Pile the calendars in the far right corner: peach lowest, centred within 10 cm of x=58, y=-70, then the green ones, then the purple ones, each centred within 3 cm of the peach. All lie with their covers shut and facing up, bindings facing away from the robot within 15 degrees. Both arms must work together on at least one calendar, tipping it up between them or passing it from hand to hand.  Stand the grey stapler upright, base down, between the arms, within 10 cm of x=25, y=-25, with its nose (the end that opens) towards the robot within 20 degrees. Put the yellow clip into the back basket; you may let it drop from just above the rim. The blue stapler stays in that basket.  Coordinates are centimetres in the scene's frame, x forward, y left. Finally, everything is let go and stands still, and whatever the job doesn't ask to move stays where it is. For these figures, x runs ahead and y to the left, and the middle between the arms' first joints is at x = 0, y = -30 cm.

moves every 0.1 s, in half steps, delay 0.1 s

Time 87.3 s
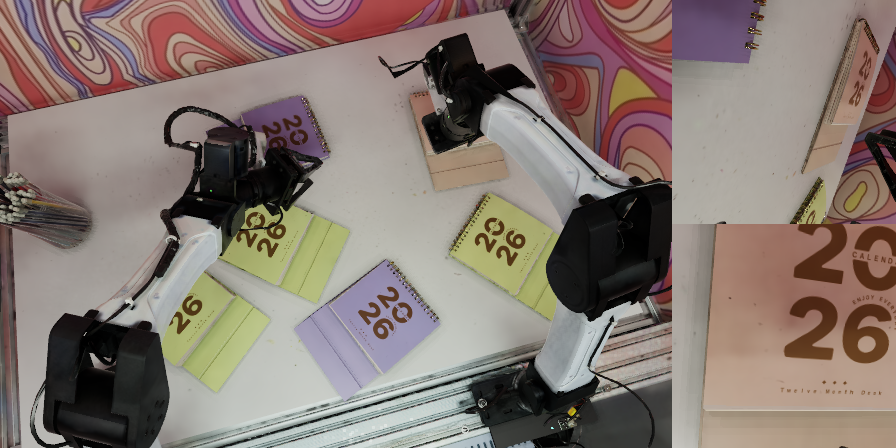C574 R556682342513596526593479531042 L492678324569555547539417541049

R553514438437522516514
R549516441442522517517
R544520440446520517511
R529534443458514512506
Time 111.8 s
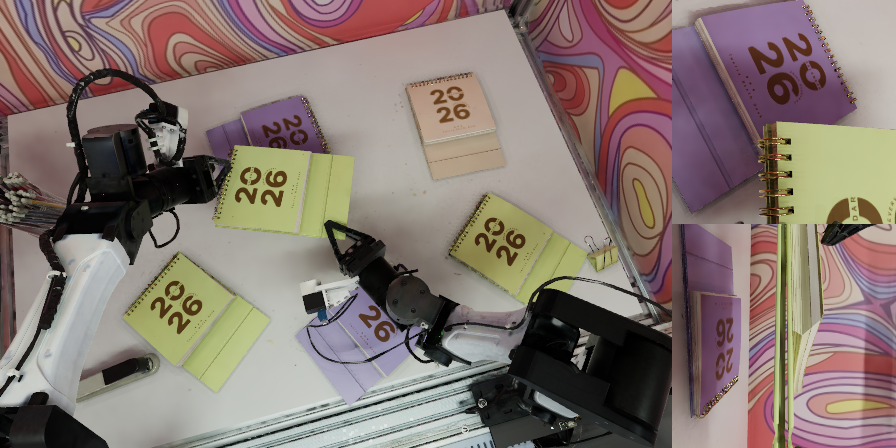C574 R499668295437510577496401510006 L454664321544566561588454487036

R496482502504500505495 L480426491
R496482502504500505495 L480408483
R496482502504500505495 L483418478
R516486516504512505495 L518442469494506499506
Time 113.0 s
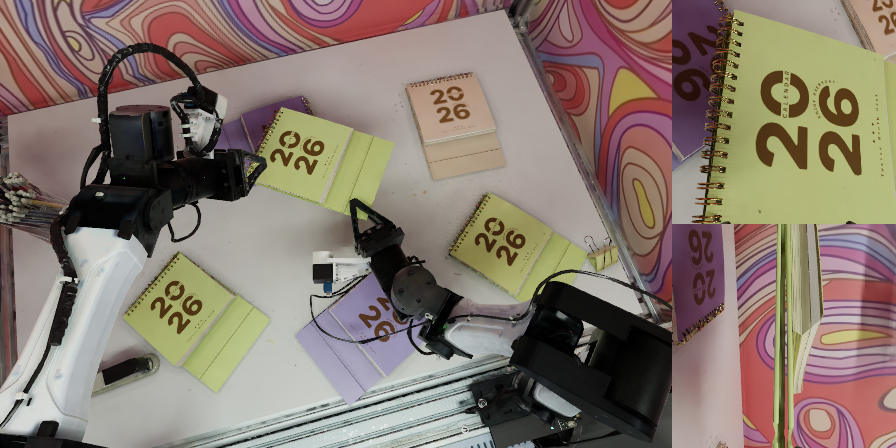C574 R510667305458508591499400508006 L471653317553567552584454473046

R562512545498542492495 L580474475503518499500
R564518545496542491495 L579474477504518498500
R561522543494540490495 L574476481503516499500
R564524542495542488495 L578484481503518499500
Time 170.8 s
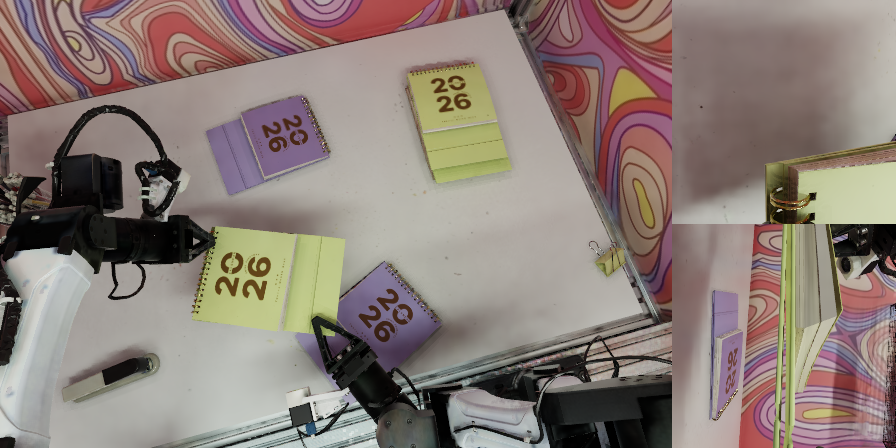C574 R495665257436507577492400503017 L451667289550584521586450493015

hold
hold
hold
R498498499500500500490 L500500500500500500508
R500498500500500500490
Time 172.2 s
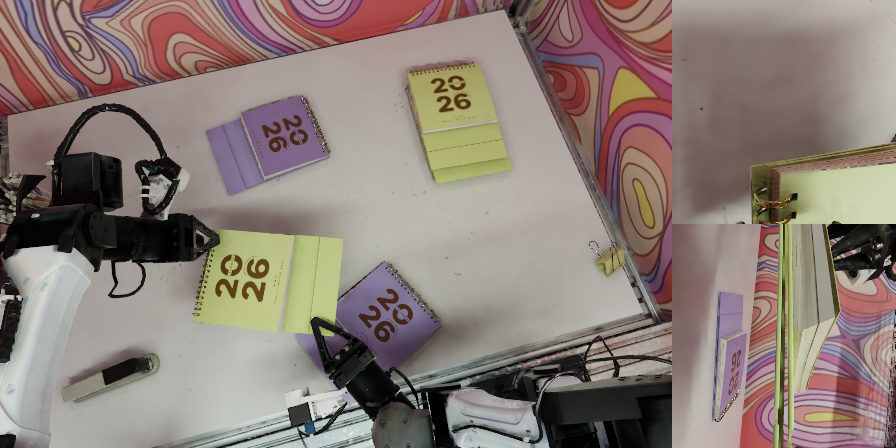C574 R494666257436509576489401503006 L451667290551584521586450493035

R502488501499500509495 L474426496
R502490501499500506495 L474418489
R503494499 L479434481494502499500
R520498526501512503495 L486468476490502497500
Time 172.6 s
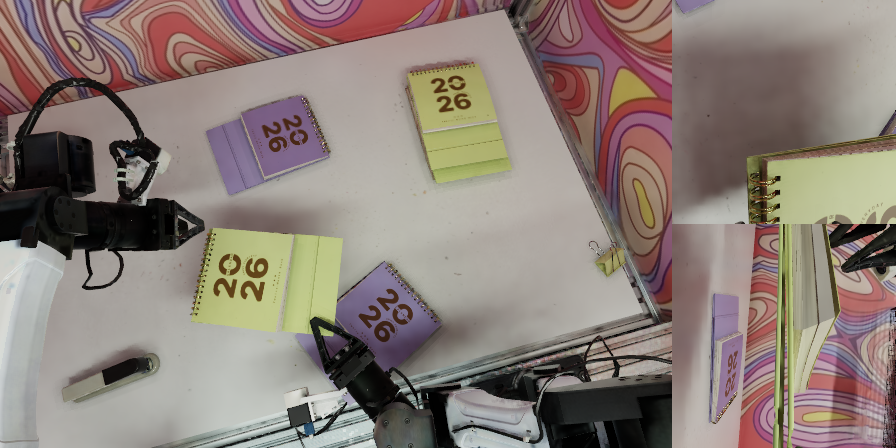C574 R494665257436508576492400503006 L448654292550583525587451491035

R537500552500522500495 L494496475488502497500
R548504568501530498495 L496510479489502496500
R561506578502536497494 L495510488492502498500
R565508575500536496495 L495504493
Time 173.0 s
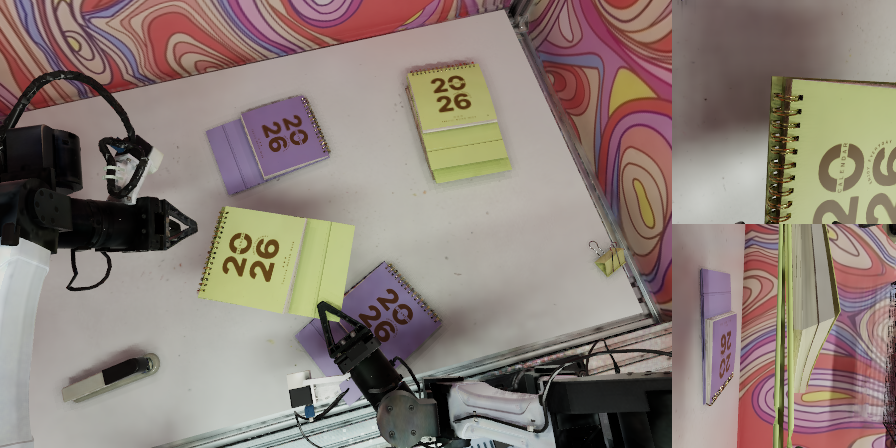C574 R498663264443506582494400504006 L447652290550584521586450493035

R561508570500534496495 L494502494
R562506571500534496495 L495500497
R562510571501536494495
R560514568501534491495
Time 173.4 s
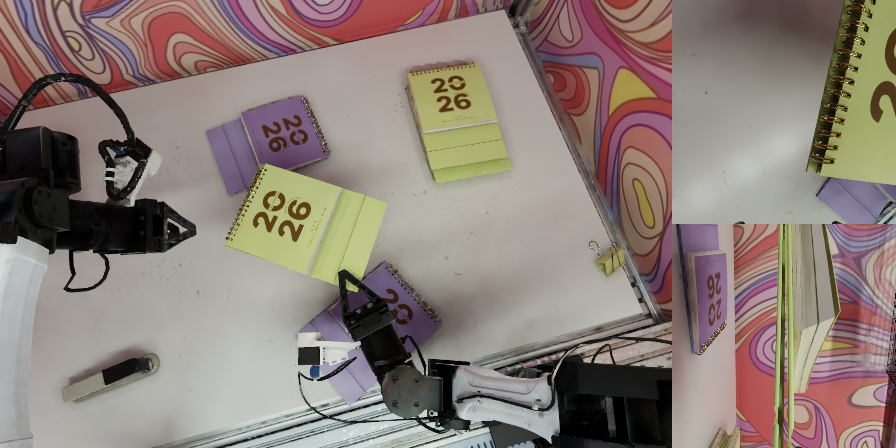C574 R506662276458505590496400504006 L447652289551584520586450493035

R562512569501534491495
R563512570501536491495
R559512565501534491495
R558512567500534493495
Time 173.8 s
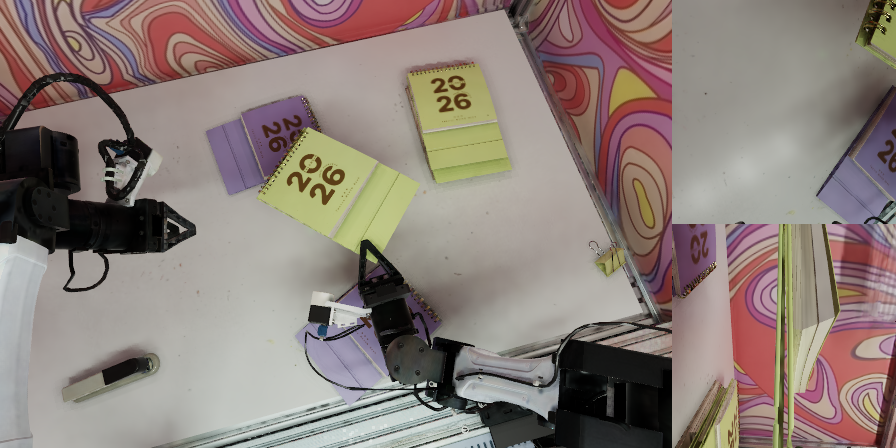C574 R515662287475505597496400504006 L447652289551584520586450492035

R556510567500534493495
R550510564500532493495
R549512566498534492495
R551512567498534492495
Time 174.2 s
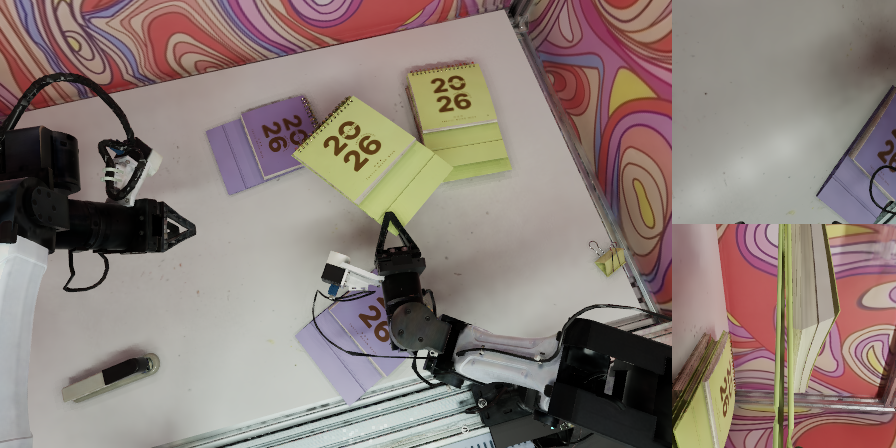C574 R524661298492504600497400504006 L447652289551584520586450492035

R548514565496532491495
R552518565495532488495
R552522565494532487495
R549524563492530486495
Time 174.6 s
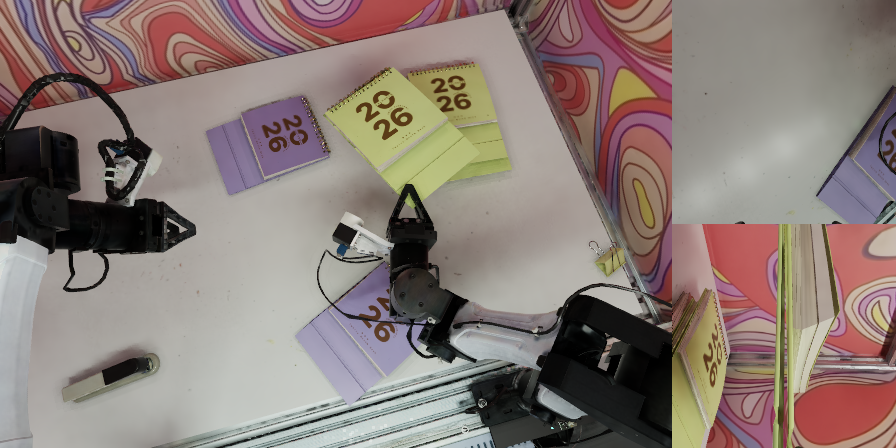C574 R532660309509503600499400503006 L447652289551584520586450492035

R550526564492532486495
R552528565491532488495
R550530564489530487495
R553536564488530486495
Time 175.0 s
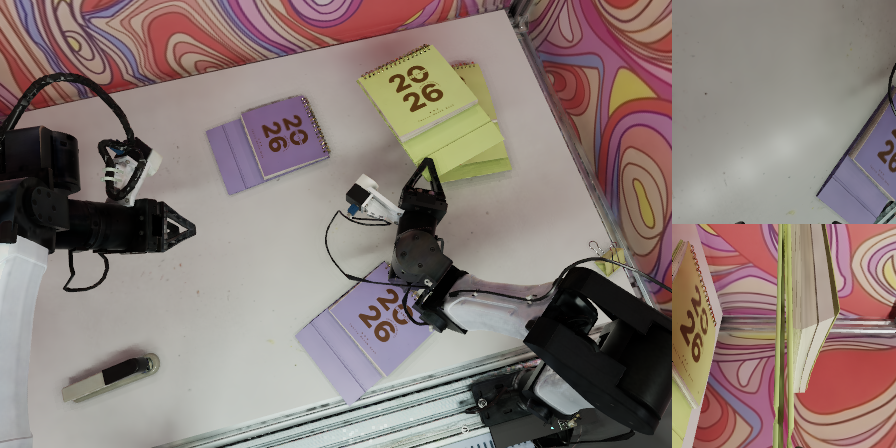C574 R540659320525502597500400503006 L447652289551584520586450492035

R550542562485530486495
R547546558484528488495
R533544538484520488495
R528548528484516491495
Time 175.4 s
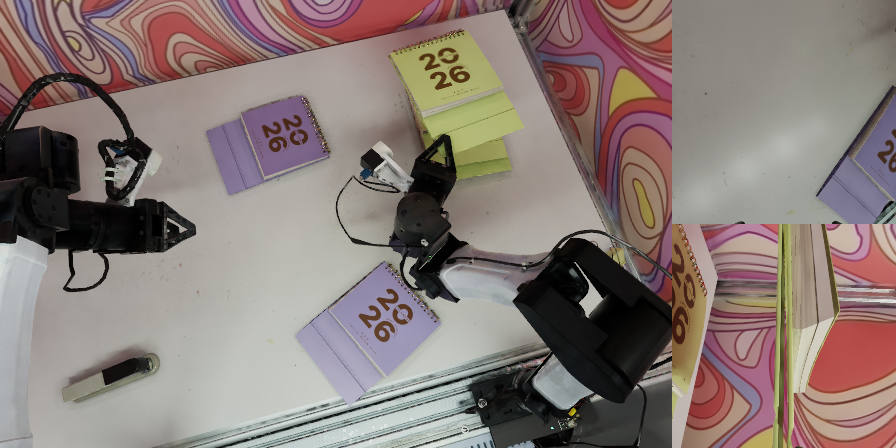C574 R548661330539504592498400505006 L447652289551584520586450492035

R524552523483512493495
R523554525483512493495
R522550522483512493495
R517548519485510494495
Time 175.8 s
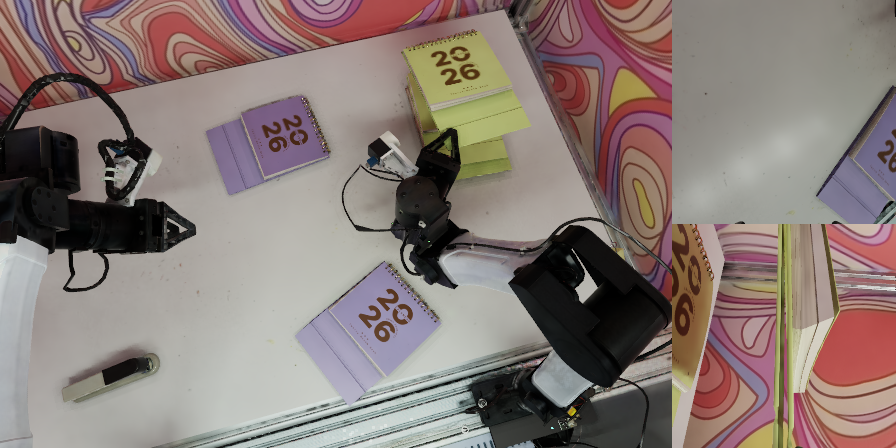C574 R551664334545506589498400508006 L447652289551584520586450492035

R512544514485508494495
R514544513487508495495
R515544514487508495495
R515544514487508495495
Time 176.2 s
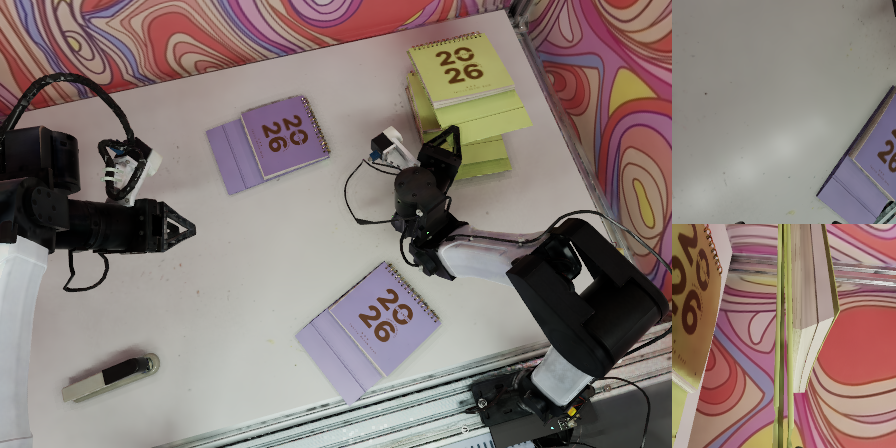C574 R553666336547508588498401511006 L447652289551584520586450492035

R512540512487508495495
R509536508488506493495
R505534503490504494495
R506534501490504494495
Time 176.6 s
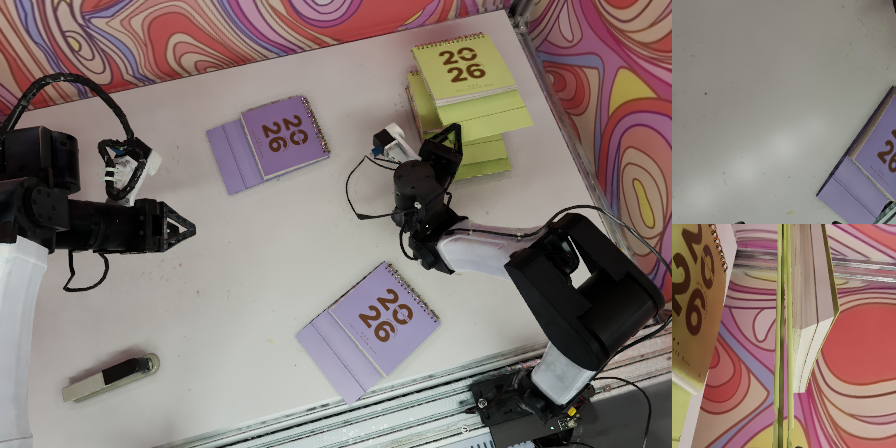C574 R554667338549509587498401512006 L447652289551584520586450492035

R506532501490504494495
R506532501490504494495
R507528500491504495495
R505518499495504497495
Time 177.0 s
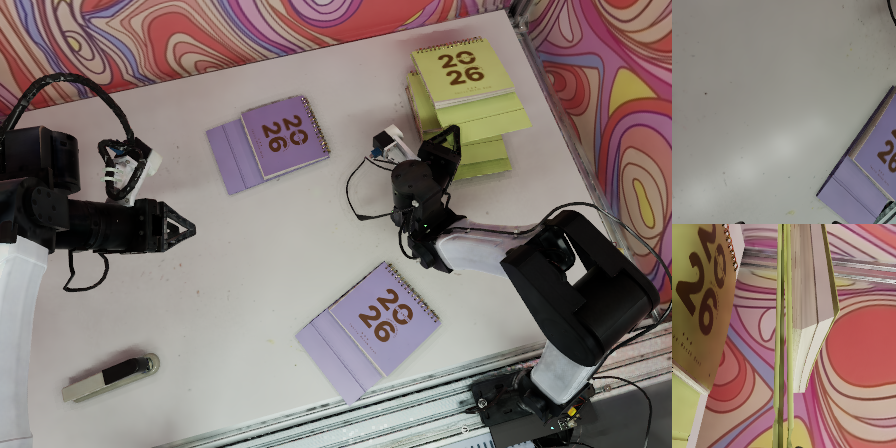C574 R554669338549511586497401515006 L447652289551584520586450492035

R504506498
hold
R503496499
R503496499
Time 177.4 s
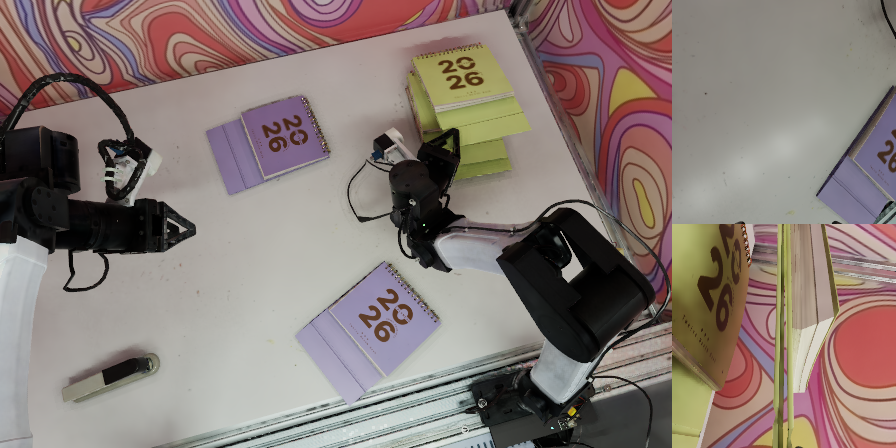C574 R554671338550512585496401517006 L447652289551584520586450492035

hold
hold
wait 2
R493516496503502499495
R489534491504504500495
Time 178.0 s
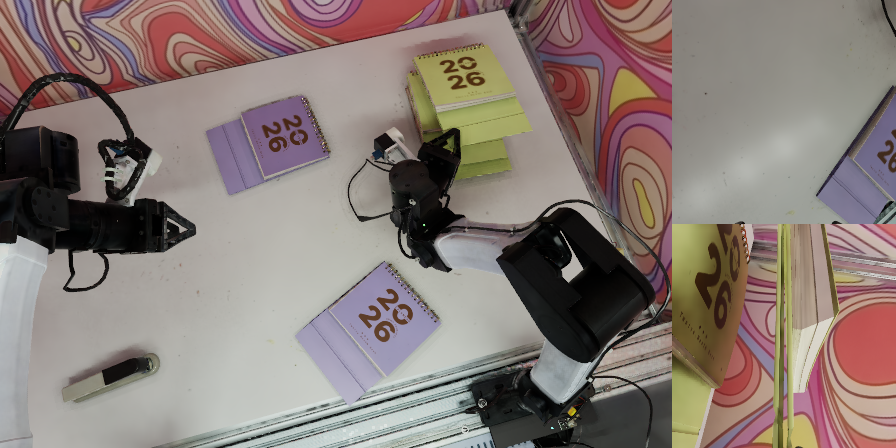C574 R555671338551512585496401516006 L447652289551584520586450492035

R489544491
R492542493
R491518495507500504495
R492500498508498507495
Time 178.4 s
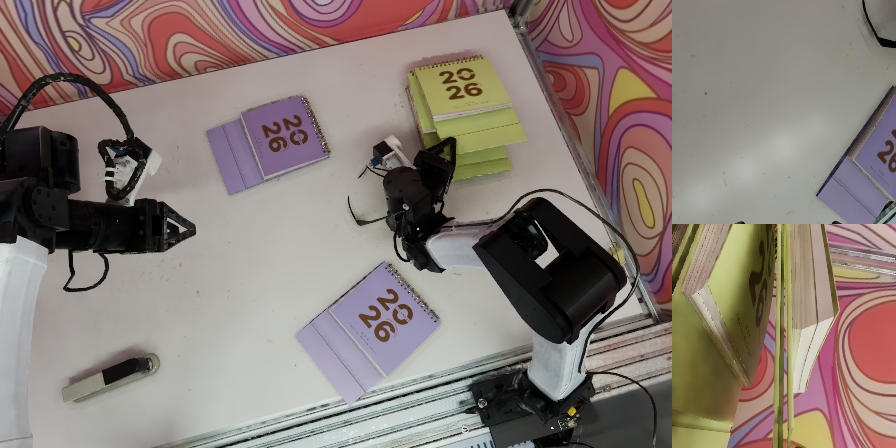C574 R555678337554512584494402518006 L447652289551584520586450492035

R492488498507498504515
R492482498505498503515
R491490495499498506513
R491502492490496508500
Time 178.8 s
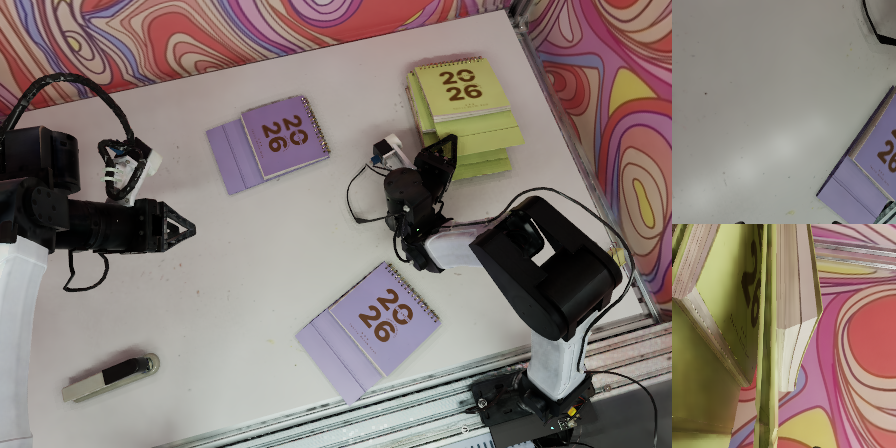C574 R555678337554510583496401515020 L447652289551584520586450492035

R491508492482496510500
R490512489479494513500
R486512469482494508506
R483514446484494504506
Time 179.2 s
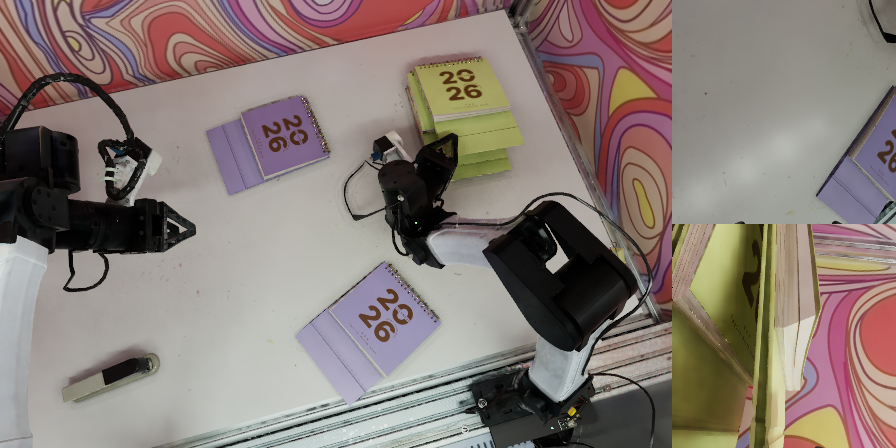C574 R555677337555517582503402518022 L447652289551584520586450492035

R481512426487492499506
R487510416489494496500
R496502412490498494500
R501492415492502493500
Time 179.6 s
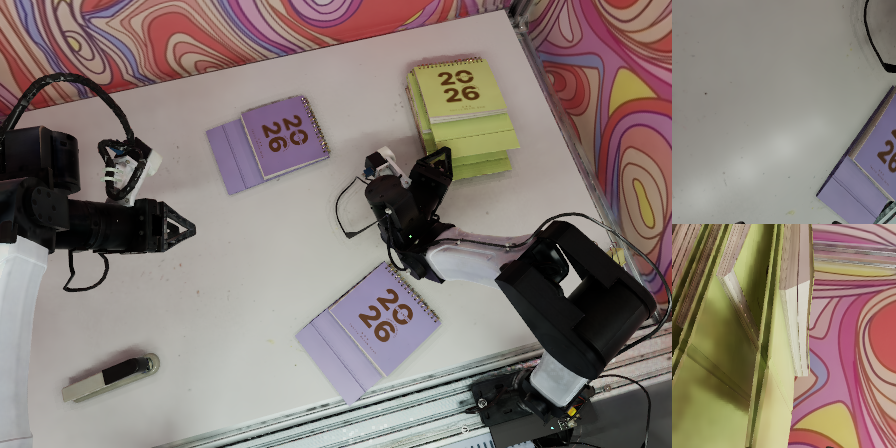C574 R550677329551521584505402521029 L447652289551584520586450492035

R502488413492502493505
R508492412491502492505
R502506441486500504507 L525504505499498486506
R494514471483500518500 L551508511498496471506
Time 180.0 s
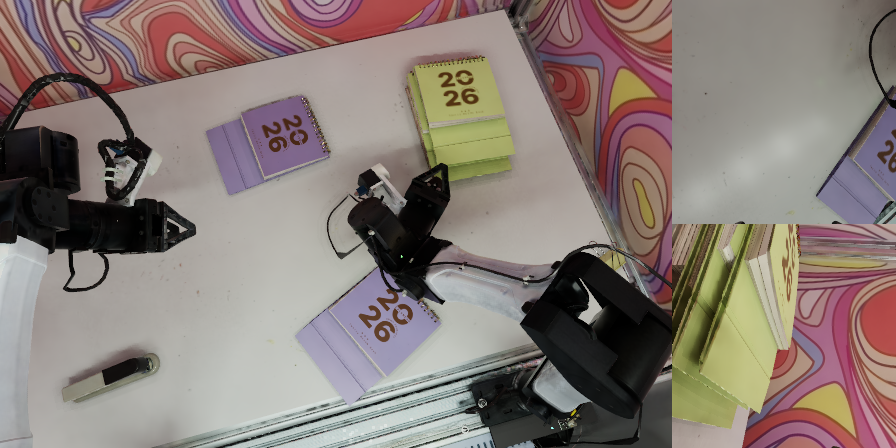C574 R547673318550521584508402520034 L447652289551584520586449493036

R482516499482500531506 L574512516498496460508
R472518512480498542500 L587514518498496452505
R471526513476496544506 L596508522500498449508
R471532513474496545505 L596504526501498447506
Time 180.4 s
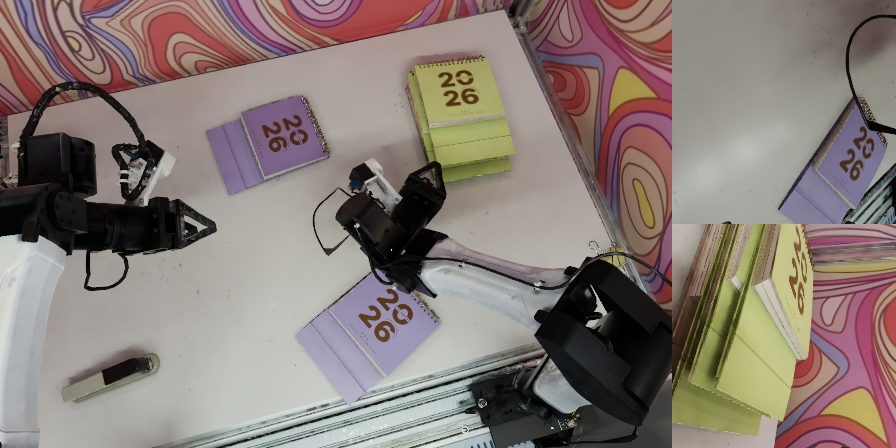C574 R542672320545531584526406521042 L455654290564575520576436497046

R466534510473494547506 L593502527501498447508
R461536512473494547500 L590500528499500446505
R459538511471494546500 L591498526499502446507
R458540512471494546500 L589496527499502446505
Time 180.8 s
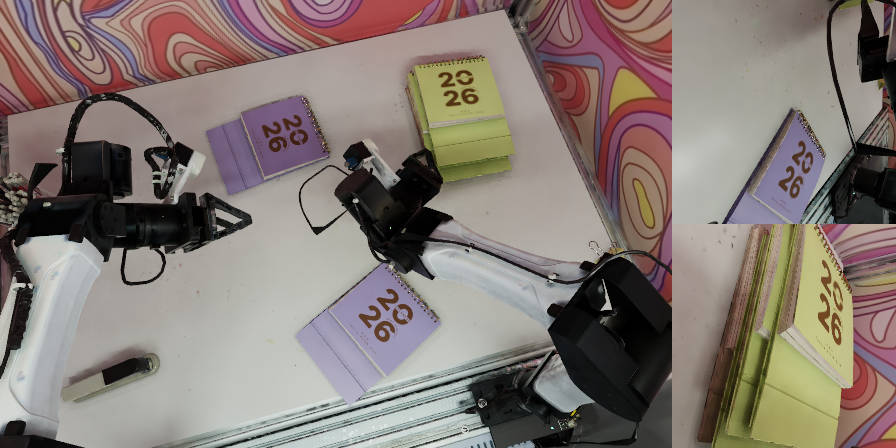C574 R537671325535546582550417525048 L468656293579558520559419501056

R456544511471494546500 L566494518500502461500
R457550510469492545500 L541488513504502474500
R454550508469492545500 L520486509506502485500
R451546508470492547500 L515490502506504490500
